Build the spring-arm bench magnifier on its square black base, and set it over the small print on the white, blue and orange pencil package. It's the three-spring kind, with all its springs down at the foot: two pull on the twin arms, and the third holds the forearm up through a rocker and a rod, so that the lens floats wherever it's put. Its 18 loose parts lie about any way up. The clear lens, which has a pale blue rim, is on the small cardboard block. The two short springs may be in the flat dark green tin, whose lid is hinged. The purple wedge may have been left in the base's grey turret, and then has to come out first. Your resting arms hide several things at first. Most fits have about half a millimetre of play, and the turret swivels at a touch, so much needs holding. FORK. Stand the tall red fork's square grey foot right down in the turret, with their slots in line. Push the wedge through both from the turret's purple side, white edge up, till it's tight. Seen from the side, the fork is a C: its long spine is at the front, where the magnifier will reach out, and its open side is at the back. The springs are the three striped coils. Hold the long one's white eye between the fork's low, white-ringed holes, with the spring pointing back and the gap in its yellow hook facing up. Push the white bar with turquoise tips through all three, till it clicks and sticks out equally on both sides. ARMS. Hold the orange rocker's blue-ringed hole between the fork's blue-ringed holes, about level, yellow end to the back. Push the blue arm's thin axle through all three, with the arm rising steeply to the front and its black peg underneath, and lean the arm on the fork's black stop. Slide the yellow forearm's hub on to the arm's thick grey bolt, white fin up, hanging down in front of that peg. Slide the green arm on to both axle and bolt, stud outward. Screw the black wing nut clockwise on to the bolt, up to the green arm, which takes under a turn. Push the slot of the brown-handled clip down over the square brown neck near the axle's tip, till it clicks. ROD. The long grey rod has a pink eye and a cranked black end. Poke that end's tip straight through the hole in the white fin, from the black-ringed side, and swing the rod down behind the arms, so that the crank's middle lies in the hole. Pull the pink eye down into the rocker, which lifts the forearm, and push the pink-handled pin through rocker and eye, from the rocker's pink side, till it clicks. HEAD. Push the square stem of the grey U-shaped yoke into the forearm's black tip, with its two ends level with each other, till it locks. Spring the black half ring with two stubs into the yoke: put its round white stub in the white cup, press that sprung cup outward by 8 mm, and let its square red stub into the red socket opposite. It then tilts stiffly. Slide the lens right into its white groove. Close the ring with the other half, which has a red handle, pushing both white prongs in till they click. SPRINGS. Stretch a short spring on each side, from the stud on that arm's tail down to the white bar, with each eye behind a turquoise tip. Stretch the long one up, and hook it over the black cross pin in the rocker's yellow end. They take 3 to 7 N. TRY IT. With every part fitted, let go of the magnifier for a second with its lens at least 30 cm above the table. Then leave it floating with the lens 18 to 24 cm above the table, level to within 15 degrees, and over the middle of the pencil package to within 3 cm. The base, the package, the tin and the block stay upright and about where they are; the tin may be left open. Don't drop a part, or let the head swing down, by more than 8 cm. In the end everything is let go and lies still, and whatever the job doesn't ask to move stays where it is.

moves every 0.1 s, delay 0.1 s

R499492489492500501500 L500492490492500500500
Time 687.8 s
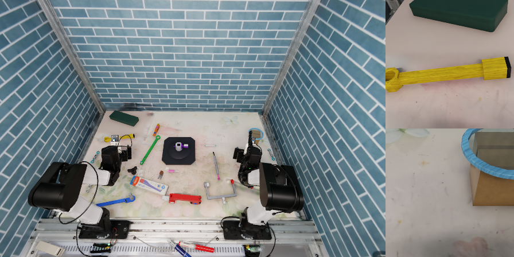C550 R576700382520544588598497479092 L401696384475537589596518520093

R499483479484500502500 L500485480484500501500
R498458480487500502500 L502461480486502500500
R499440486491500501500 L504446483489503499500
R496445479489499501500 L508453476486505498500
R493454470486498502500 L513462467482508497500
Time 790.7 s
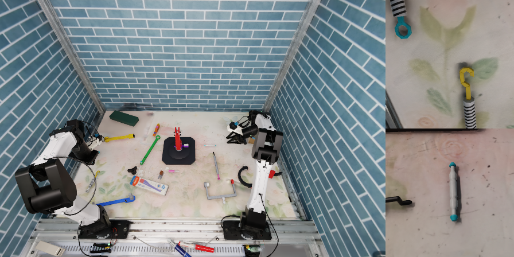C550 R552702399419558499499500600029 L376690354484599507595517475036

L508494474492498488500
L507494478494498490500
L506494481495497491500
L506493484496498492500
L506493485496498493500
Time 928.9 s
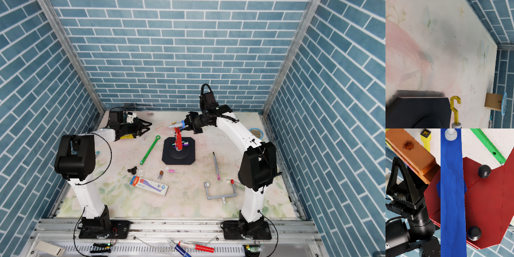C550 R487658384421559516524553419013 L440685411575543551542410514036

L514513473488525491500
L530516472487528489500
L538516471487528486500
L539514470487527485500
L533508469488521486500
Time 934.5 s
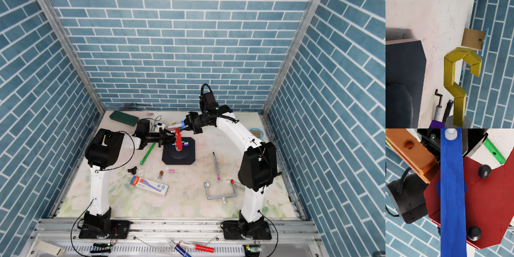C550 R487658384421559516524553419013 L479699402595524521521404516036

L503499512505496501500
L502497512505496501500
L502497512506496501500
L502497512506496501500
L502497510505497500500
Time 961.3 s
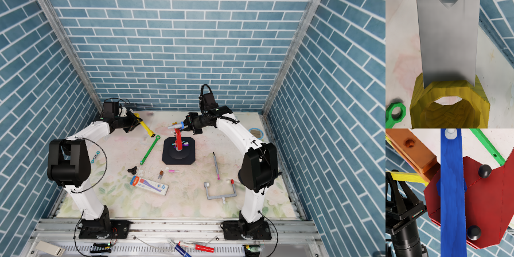C550 R487658383422560517524555420013 L431677414548558565556422528014

L503478505509502499490
L502488504505501499490
L501497503
hold
hold
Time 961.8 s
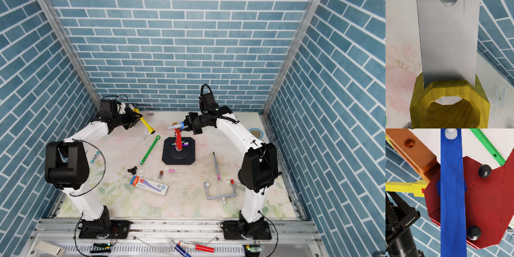C550 R487658383422560517524555420013 L432670415551551569555419519014

L499502501
L499502501
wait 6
L508495495505505501490
L517488489512510502490
L525482482517514503490
L530475476521517504490
L530466475525518504490
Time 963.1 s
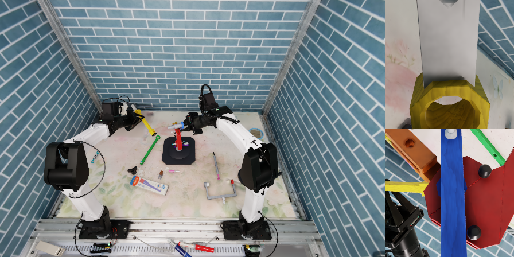C550 R487658383422560517524555420013 L436670412555548569557419510014

L528463475527518504490
L527467472527518504490
L526471471527518504490
L527474469526518505490
L526474468527518505490
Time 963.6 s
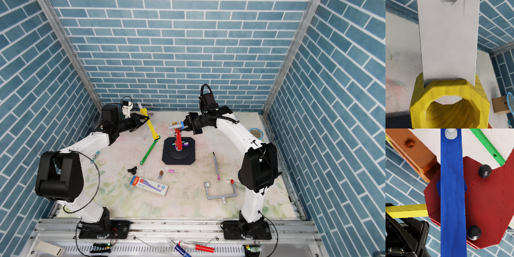C550 R487658383422560517524555420013 L446661403568532566559422477014

L527474466527518505490
L527475465527518504490
L527477464527518504490
L527479464527518504490
L525480463527517504490
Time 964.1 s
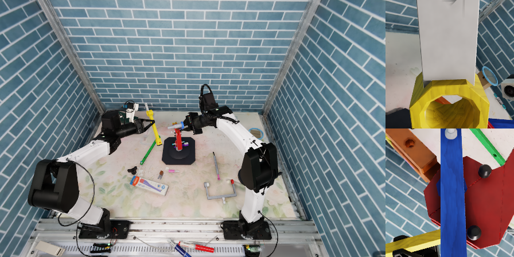C550 R487658383422560517524555420013 L456655391581518557553435445014

L524481462527517503490
L522483461526516503490
L521485461524515503490
L517488464522513502490
L514490467520511502490
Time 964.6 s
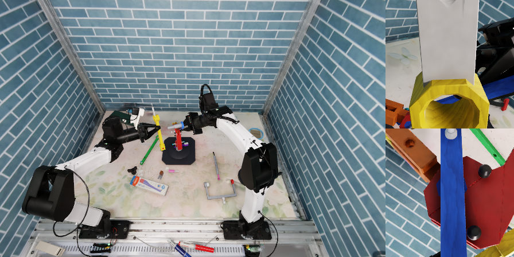C550 R487658383422560517524555420013 L465650378590507542540454421014

L510493472517509501490
L509495474515508501490
L507496477513507501490
L506496479512506501490
L506496482512505501490
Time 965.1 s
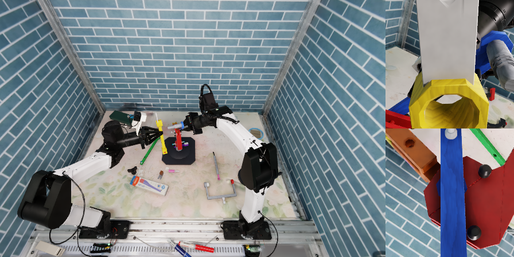C550 R487658383422560517524555420013 L469648370595501532531469410014

L506497483511505500490
L506499486509504500490
L506501489506503500490
L507502491504502500490
L508503492503501501490
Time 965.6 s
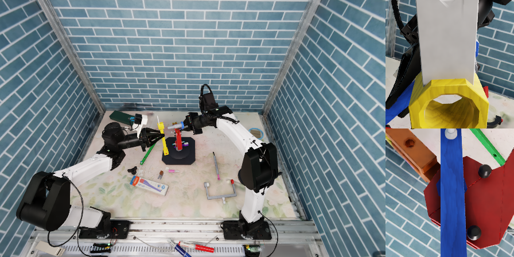C550 R487658383422560517524555420013 L471646365596498527525478406014

L508505494
L505505496
L501505499
L499505500
L499505501
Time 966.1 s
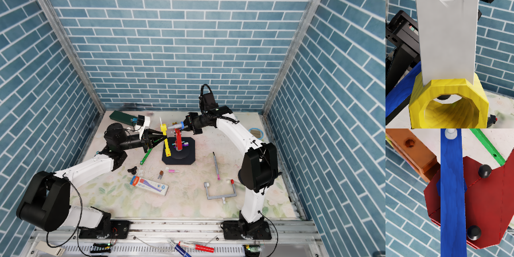C550 R487658383422560517524555420013 L474646363597498523522480405014

L499505501
L499505501
L499505500
L499503499
hold
hold
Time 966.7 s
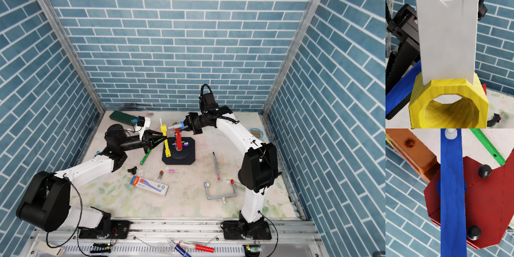C550 R487658383422560517524555420013 L474647364597499525525480405014

hold
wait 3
L502500501501501498490
L503499502502501497490
L504501502501501497490
L504505504
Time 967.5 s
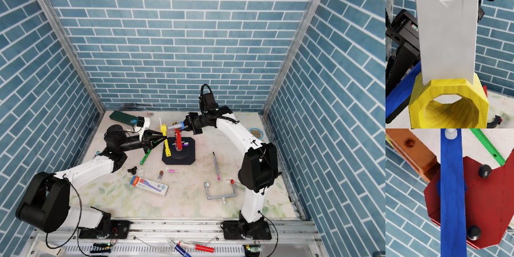C550 R487658383422560517524555420013 L474646363597497525524482405014

L505508504498501498490
L503507504
L502504504
L501502503
L501501503
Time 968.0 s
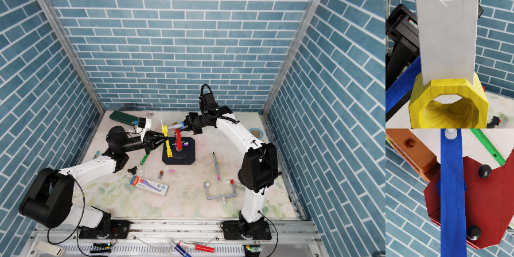C550 R487658383422560517524555420013 L475648363597496524523481405014

L501502504
L501503504
L500502503
L500501502
hold
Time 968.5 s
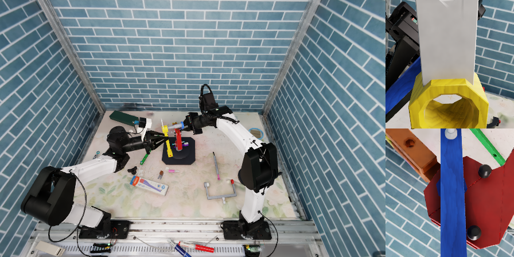C550 R487658383422560517524555420013 L475649364597496524523480405014

hold
hold
hold
L501500502
L503500503500499500490
L505499503
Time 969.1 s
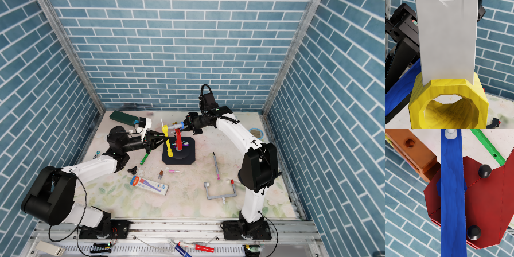C550 R487658383422560517524555420013 L475649364597496524523480405014

L506498502
L507497502
L507497503500499500490
L508497503
L508498503
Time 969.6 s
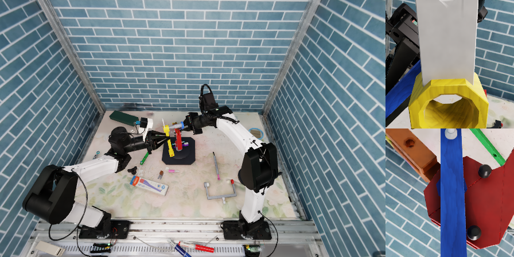C550 R487658383422560517524555420013 L477649364597495525524480405014

L506498503
L504498503
L503498502
L503498502
L502498502
L502498502
L502498502
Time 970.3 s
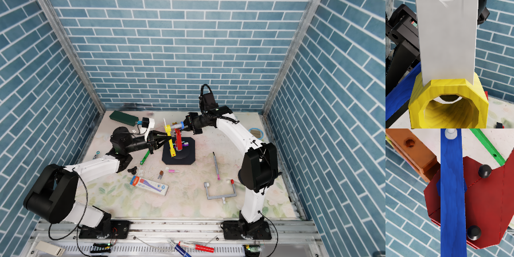C550 R487658383422560517524555420013 L478649365596495526525480405014

hold
hold
hold
hold
L503499502
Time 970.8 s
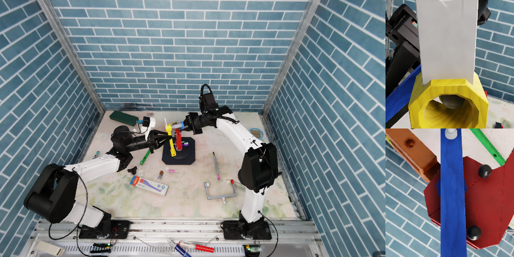C550 R487658383422560517524555420013 L479648365597496526524479405014

L506499504
L506499503
L506500503
L507500504
L506501504
L506501504
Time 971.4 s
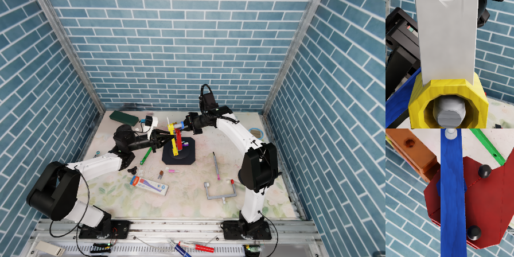C550 R487658383422560517524554420013 L482648366597496525523480405014

L507501503
L507501503
L504501502
L501502502
L500502501
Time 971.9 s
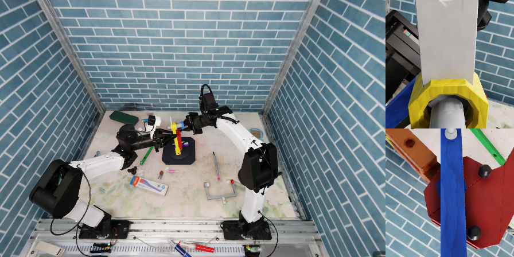C550 R487658383422560517524554420013 L484648366597495525524479405014

L500502501
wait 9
L502501502
L505501504
L508501505
L509501505
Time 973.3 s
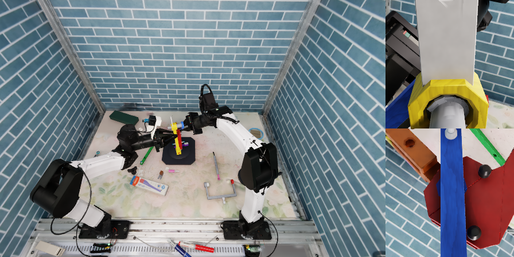C550 R487658383422560517524555420013 L485648367597495525524480405014

L506501504
L506501504
L506500504
L506500504
L507501503
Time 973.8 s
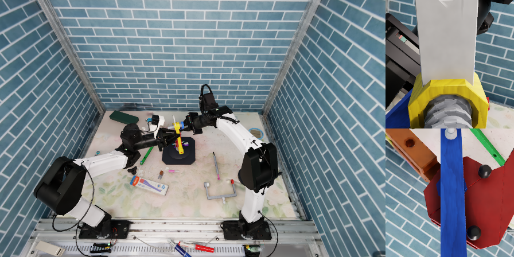C550 R487658383422560517524555420013 L488648367597495525524481405014

L508500503
L507501503
L506501502
L504501502
L503501502
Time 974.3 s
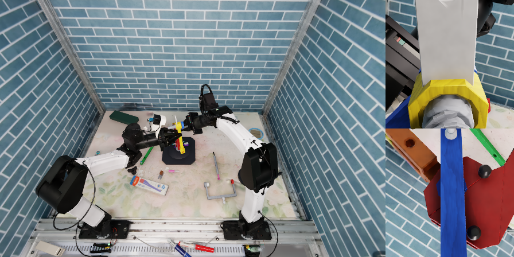C550 R487658383422560517524555420013 L489648368597495525524481405014

L503501501
L503501501
L503501501
L502501501
hold
hold
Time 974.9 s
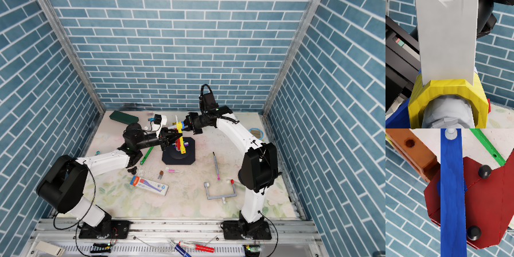C550 R487658383422560517524555420013 L490648368597495526524480405014

hold
L499501503505500502490
L497500506511499505490
L497501505510500504490
L497501504507500503490
L497500502505500501490
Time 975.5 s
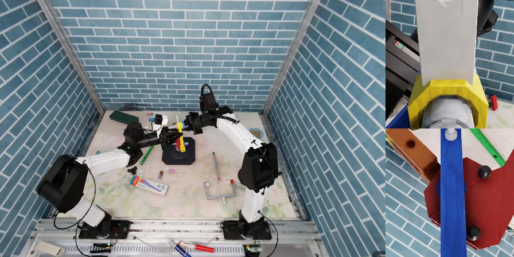C550 R487658384422560518524555420013 L490648369597497526525487404014

L497500501503500501490
L497500501
L497500502
L497500501
L498500500
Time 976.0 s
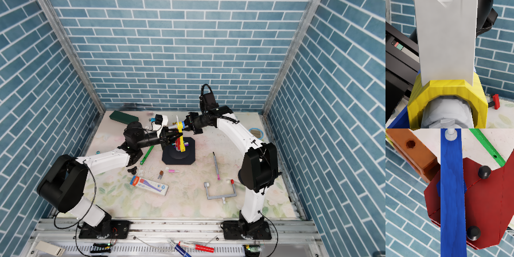C550 R487658384422560518524555420013 L490648369597497526525489404014

hold
L499500500501501500514
L499500500501501500512
L499500500501500500510
L498495498
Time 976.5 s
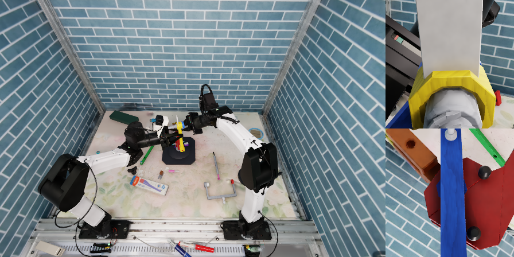C550 R487658384422560518524555420013 L490650370597498525525490404025

L498492497
L498492497
L489492494
L480493492
L472494489
L469497488
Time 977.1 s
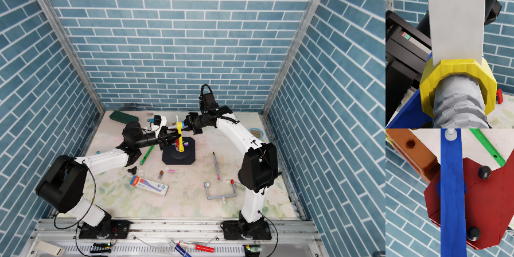C550 R487658384422560518524555420013 L487649369596498526526490404025

L465504486497502500513
L464510482494504501513
L463514479491506502508
L469512495489500503500
L475510511486495503500
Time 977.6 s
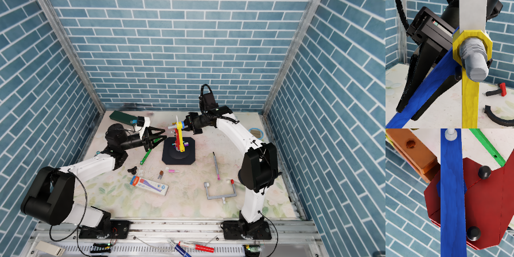C550 R487658384422560518524555420013 L471649368595498530530489405037

L486510513487495503500
L494507519487494503500
L500507524487493504500
L500513532483490506500
L499522537479487509500
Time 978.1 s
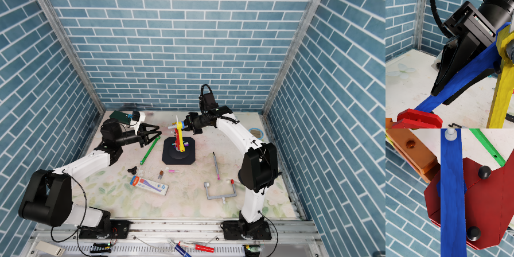C550 R487658384422560518524555420013 L466649375592505538538480410038

L497528538477485511500
L496529538476485513500
L495529535477485514500
L495529531477486515500
L494531523478488516500
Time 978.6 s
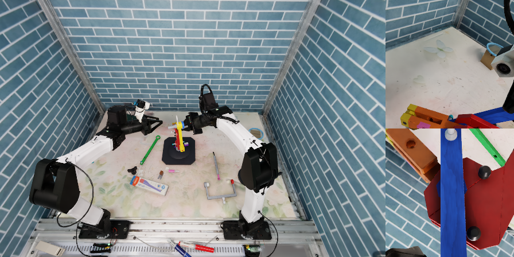C550 R487658384422560518524555420013 L463652391582525551557468425038

L493532517479489516500
L491533511479490517500
L490533507479490518500
L488533503478491519500
L486533499478491520500
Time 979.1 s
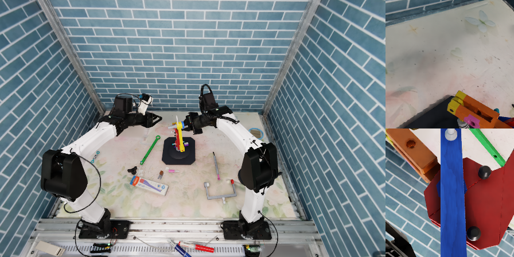C550 R487658384422560518524555420013 L460657401567549555574466442038

L483533494477492522500
L482533489477493523500
L480531484477494523500
L478530480477495524500
L476528475477496524500
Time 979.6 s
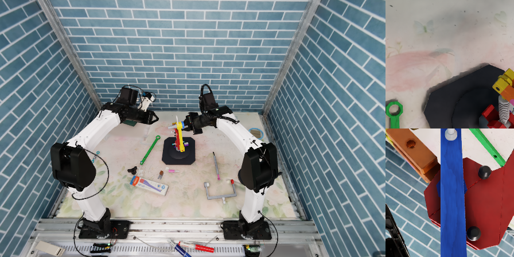C550 R487658384422560518524555420013 L453662403546573550587475457038

L476525473477497524500
L482522474481498519500
L484520474483499517500
L486518475484500515500
L487515478485500513500
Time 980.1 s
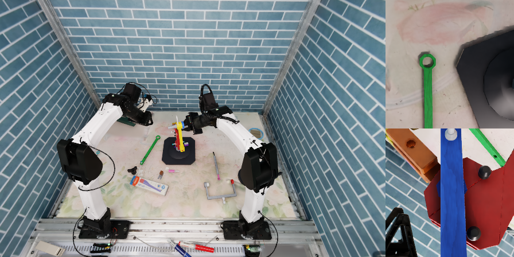C550 R487658384422560518524555420013 L445665398526589538593488465038

L489513480487501512500
L491514480487501510500
L493509485489501511500
L495504491491501511500
L497505492492502509500
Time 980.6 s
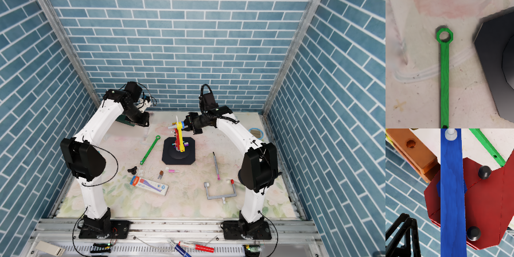C550 R487658384422560518524555420013 L441665396515594531594496466038

L498509489492502507500
L499512486491501505500
L500513488492501504500
L502512490493501503500
L502511491494501502500
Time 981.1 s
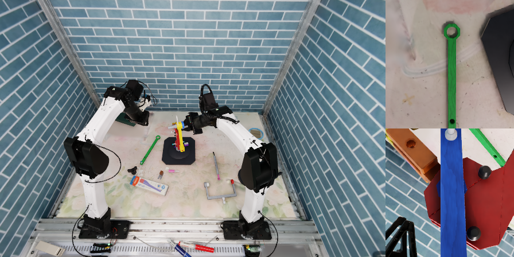C550 R487658384422560518524555420013 L440664395511595529594499466038

L502510492495501502500
L501507495496501501500
L500504496
L500504498
hold
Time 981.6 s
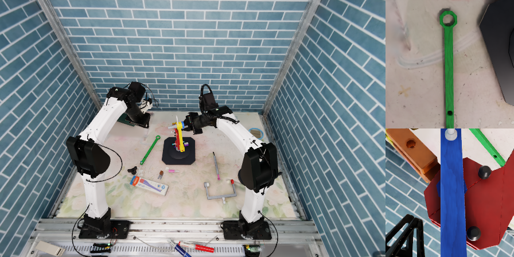C550 R487658384422560518524555420013 L441666393510597524594499465038

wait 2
L502512507499500501500
L503526513497499502500
L504537518495499502500
L505543520495499502500
L505542520496499502500
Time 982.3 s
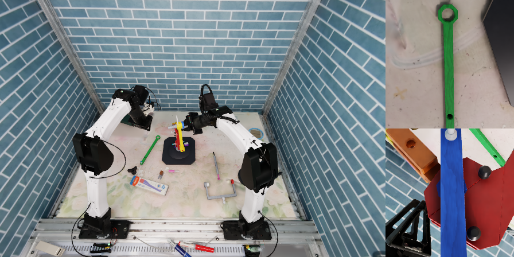C550 R487658384422560518524555420013 L441675395508598518594499465038

L505536519497499502500
L504537517497499502500
L504538516497499502500
L504537514497499502500
L503536512497499501500
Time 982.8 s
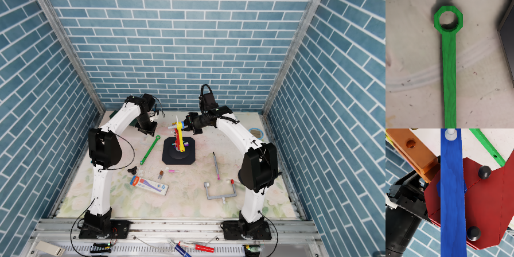C550 R487658384422560518524555420013 L443693400504600508594499465038

L503536510497499501500
L502531508498499501500
L502528506498499501500
L501524506
L501523506
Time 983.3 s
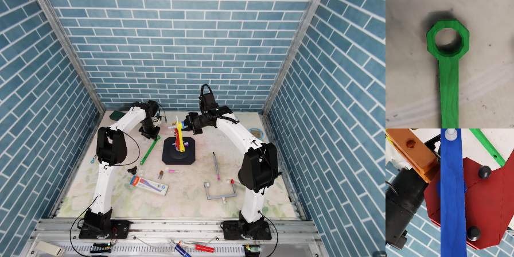C550 R487658384422560518524555420013 L443706402502600503594499465038

L501517504
L500516502
L500516500
L499516500
L499515498
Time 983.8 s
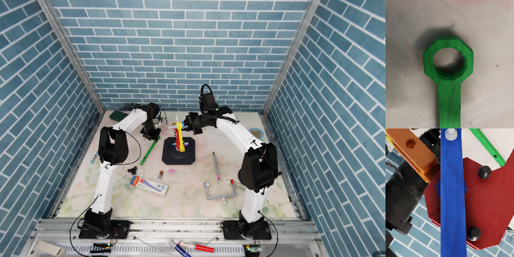C550 R487658384422560518524555420013 L444710404502600503594499465038

L499515497498499501500
L498515495497499501500
L498513496497499501500
L498512496
L498511495
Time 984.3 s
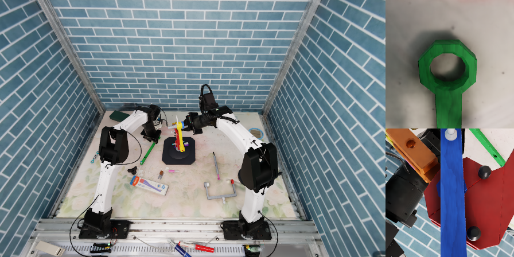C550 R487658384422560518524555420013 L444714403502600502594499465038

L498509496
L499507496
L499506497
L499506497
L499506497
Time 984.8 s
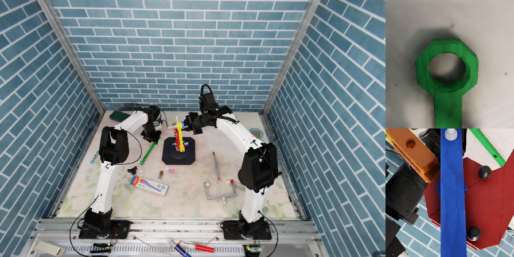C550 R487658384422560518524555420013 L444715403502600501594499465038

L499505498
L499503499
hold
hold
hold
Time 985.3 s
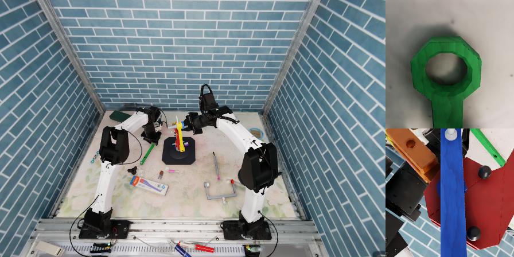C550 R487658384422560518524555420013 L443716402501600500594499465038

L500499500501499500468
L500499500501500500468
L500499500500500500484
L500498500500500500494
L500498500501500500494
